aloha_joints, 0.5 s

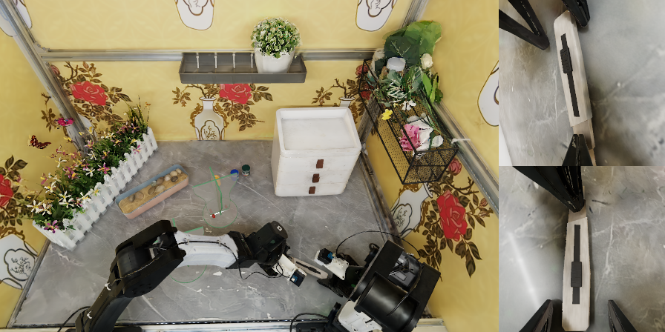R joints -43 83 23 -39 -42 -108, 172 -311 15, 36 58 -73, 88 -47 6, 53. L joints -66 128 81 -1 7 71, 219 -205 20, 18 -64 -75, -60 53 -60, 0. Camera -138 -71 894, 64 -2 -76, -2 -100 1
[-1.144, 2.239, 1.412, -0.026, 0.114, 1.244, 0.00, -0.742, 1.446, 0.401, -0.686, -0.740, -1.888, 0.57]

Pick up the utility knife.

[-1.142, 2.232, 1.414, 0.002, 0.116, 1.243, 0.00, -0.744, 1.534, 0.411, -0.699, -0.787, -1.901, 0.58]
